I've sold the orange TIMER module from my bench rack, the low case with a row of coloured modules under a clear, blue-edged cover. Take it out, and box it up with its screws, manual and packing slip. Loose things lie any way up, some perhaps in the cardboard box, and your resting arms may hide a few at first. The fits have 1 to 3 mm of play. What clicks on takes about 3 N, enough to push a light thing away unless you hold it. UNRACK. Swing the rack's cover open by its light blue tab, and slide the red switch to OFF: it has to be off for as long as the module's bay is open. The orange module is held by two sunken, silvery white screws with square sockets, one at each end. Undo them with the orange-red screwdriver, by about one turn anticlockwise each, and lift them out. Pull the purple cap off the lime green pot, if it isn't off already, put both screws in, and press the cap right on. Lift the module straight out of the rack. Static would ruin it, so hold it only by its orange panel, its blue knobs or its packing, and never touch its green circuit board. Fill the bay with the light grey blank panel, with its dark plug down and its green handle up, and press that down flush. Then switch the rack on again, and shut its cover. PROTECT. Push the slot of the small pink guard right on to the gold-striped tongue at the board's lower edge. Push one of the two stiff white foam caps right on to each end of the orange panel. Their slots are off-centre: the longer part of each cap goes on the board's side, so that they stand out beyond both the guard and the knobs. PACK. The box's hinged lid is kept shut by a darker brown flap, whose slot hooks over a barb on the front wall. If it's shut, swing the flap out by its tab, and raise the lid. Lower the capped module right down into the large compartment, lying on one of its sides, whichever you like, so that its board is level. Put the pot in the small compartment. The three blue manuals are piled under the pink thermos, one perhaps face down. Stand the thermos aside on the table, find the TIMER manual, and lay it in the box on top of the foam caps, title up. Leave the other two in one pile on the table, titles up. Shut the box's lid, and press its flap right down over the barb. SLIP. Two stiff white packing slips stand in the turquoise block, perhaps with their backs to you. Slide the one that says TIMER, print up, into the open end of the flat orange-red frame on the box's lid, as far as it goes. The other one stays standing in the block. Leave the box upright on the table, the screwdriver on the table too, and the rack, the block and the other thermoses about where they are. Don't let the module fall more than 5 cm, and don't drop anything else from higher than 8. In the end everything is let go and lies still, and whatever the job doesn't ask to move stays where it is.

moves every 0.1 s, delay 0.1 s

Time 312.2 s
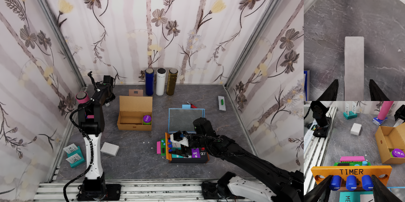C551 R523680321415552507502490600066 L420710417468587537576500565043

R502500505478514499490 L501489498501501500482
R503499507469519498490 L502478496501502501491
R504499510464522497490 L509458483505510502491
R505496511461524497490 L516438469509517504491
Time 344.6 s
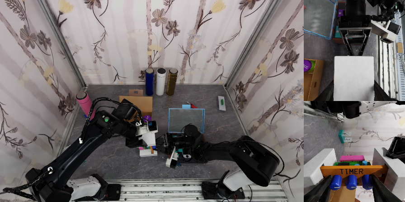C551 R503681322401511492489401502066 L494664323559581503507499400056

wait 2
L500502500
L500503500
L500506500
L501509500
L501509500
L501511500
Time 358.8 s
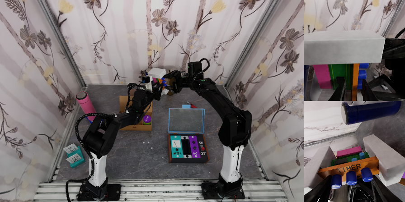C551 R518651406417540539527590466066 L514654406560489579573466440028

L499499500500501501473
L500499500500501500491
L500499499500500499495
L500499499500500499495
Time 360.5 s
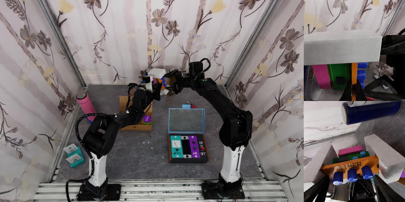C551 R520650406417539539527590467075 L515655406560490579573466441007

R523491485 L500498499
R512500487497499499500 L500498499
R504510489495498498500
R502515492494499498500
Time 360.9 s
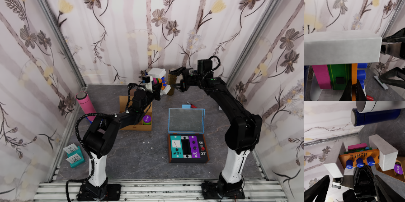C551 R526643404417536542525592471075 L515654406560489579573466440007

R502515493494499498500
R502514494494500498500
R502514494494500498500
R502512495495500498500
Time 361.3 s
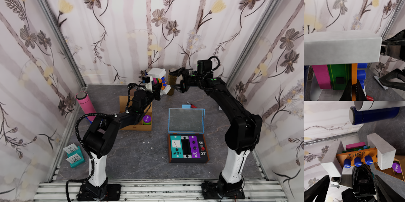C551 R526645403417537540526592470075 L515654406560489579573466440007

R502507496497500499500
R501502498
hold
R501496500
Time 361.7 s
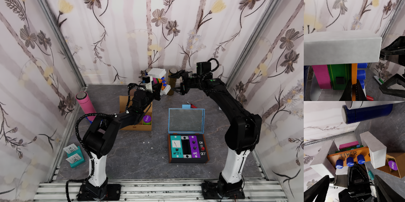C551 R527648402417540539528590466075 L515655406560489579573466440007

R501496500
R501496500
R501497500
R500498501
hold
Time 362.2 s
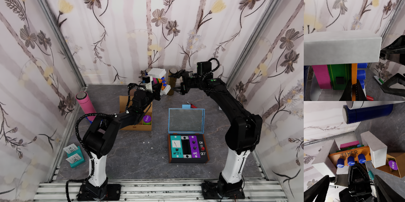C551 R527647402417540539528590466075 L515655406560489579573466440007

hold
hold
R517509503501500494460 L493496495498504508495
R535519505501500487460 L487491490496509516495
R556531508502500479476 L478487483493514525495
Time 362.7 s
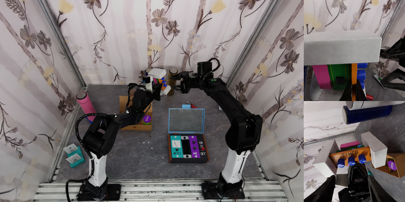C551 R530649402419543539531589467036 L514657405563494577572468439007

R567539510502499474500 L470478476493517531495
R571552510501498470500 L471478472492520535495
R571564509498497468500 L474485469491523537495
R571570506496497467500 L475501465488524539495
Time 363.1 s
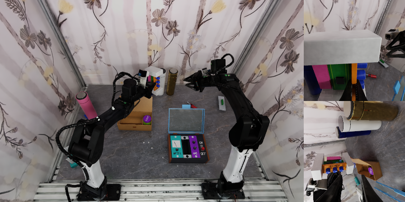C551 R550652405429555545548584473032 L505649402571515569571483431007

R572568506496497466500 L473517461484525541495
R573563506497497466500 L469528457482524541495
R575559507498496466500 L468534456481525541495
R576558508499496466500 L466547456479524542495
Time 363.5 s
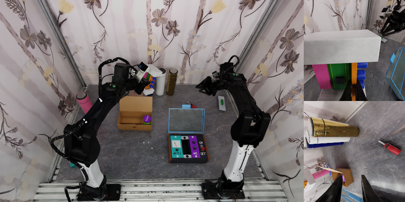C551 R576669408452575545574563474032 L496644396571548552557506418007

R577557508499497467500 L464554454477524542495
R577557509498497467500 L460557451477523542495
R578560509498498467500 L457553450479523542495
R578563510498498467500 L454552450480522542495
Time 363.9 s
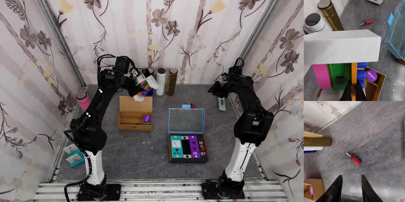C551 R596679410473584548588542477032 L489655390557576532538511408007

R579564510498498467500 L454551451481522542495
R573557511498498469500 L454554451481522542495
R568551512499498471500 L455555454481522542495
R545538509499499480500 L463553460483519535495
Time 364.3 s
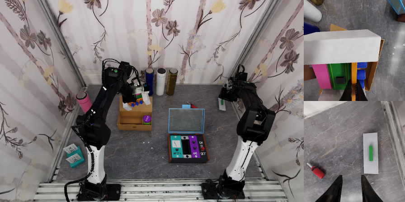C551 R622694412501587548597511479032 L475671380523596512513509401007

R525529506498499488500 L469549466485515528495
R510521504497500493500 L477536475489510518495
R504520503497500496500 L485522484493506511495
R502521501496500498500 L491506488496503506495
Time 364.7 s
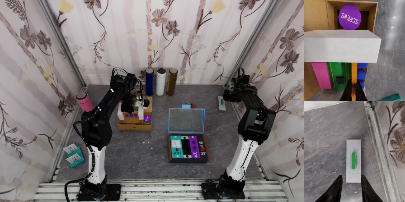C551 R627696414508586550598502480032 L470685375504600500501500400007

R502522500496501499500 L494499488496502504495
R500521499496501500500 L494497485495501504495
R500515498496501500500 L494497482494501504495
R499507498 L494497481494501503495
